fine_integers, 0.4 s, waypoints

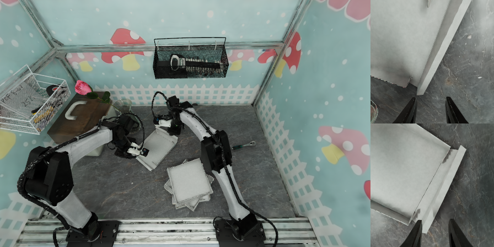R 462 -2 77, 15 32 -94, 99 -11 12, 34. L 326 202 69, 8 -3 -100, -96 27 -8, 35. Camera -53 -79 796, 62 0 -78, 0 -100 0
46161,-187,7734,-21949,-19966,-5014,3364,32567,20222,6900,-18671,24732,-1110,3468

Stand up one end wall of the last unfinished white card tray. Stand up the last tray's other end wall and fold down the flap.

48038,1713,7330,-24626,-15225,-5179,3466,30621,17239,6716,-13420,27680,-2183,3496
